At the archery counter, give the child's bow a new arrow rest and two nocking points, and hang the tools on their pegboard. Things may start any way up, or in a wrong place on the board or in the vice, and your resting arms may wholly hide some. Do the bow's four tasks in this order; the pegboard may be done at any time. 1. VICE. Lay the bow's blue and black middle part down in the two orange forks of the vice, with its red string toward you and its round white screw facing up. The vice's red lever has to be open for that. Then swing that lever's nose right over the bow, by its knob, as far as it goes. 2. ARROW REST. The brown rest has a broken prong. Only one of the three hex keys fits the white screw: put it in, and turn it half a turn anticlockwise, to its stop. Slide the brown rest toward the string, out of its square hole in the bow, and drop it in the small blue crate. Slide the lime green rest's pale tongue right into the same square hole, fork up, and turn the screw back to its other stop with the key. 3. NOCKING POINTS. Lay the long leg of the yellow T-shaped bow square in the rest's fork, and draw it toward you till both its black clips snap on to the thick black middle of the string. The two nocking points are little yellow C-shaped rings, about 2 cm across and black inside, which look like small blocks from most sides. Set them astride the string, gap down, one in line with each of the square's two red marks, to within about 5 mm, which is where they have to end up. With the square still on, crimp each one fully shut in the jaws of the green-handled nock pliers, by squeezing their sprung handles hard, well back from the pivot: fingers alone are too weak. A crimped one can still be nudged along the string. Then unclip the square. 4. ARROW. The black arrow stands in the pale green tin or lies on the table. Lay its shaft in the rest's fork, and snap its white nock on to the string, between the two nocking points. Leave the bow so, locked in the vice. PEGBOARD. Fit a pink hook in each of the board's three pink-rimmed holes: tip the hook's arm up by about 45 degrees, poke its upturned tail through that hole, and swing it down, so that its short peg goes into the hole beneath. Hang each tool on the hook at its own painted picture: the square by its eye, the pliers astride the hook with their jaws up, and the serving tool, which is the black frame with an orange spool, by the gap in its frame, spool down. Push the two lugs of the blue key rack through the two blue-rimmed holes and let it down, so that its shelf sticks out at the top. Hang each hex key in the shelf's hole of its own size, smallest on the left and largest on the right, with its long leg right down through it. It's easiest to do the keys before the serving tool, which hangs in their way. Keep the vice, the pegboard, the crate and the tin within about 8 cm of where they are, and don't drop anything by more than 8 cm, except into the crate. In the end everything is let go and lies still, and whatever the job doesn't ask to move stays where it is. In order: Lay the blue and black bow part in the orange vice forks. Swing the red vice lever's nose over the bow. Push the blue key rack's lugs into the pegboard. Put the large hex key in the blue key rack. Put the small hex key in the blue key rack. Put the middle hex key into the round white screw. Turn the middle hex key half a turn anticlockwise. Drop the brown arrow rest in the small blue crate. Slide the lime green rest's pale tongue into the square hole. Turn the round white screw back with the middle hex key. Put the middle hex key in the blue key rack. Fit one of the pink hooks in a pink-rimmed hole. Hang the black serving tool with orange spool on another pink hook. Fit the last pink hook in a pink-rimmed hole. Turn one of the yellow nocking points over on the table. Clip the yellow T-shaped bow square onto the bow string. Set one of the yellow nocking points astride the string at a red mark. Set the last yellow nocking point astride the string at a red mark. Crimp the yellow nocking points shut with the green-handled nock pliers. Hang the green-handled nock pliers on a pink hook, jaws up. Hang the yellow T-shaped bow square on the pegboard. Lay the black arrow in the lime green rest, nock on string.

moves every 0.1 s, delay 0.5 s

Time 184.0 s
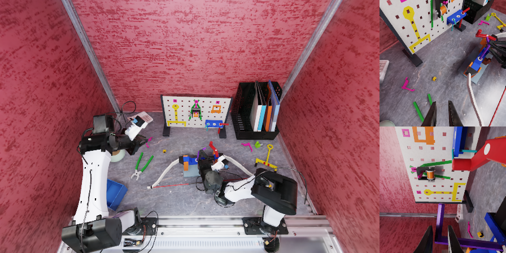C551 R519678355481501598504600500018 L455648352554564555571500429017

R501499492
R502499484
R499499473499499500500
R496499466498498499500
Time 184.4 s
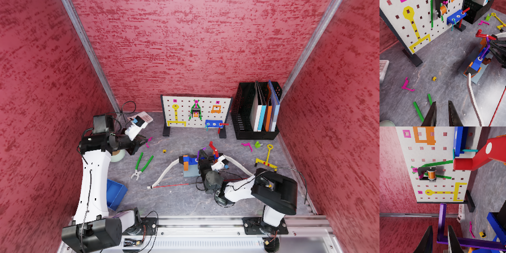C551 R519678355481500598502600501018 L455648352554564555571500429017

R485495477496497497500
R476494492494497494500
R476496503494498493500
R474494512493498492506
R475497519492497490506
R475498522492496489500
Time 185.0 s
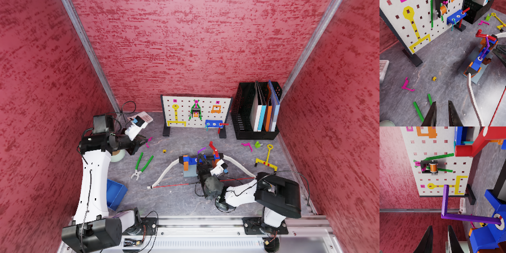C551 R516676347477500597500600500018 L455648352554564555571500429017

R473501524490494487500
R471508524487492484500
R474513519488492484500
R474516517485491483505
